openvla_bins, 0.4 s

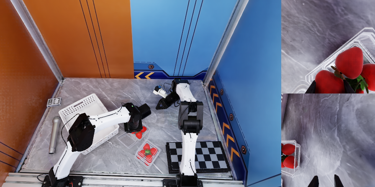R 116 90 1013, -63 52 58, 54 -24 80, 23. L -46 223 953, -4 54 84, 99 -10 12, 35. Camera 920, -1 -64 -77

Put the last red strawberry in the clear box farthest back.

128 128 128 128 128 128 60 127 127 129 128 127 129 75
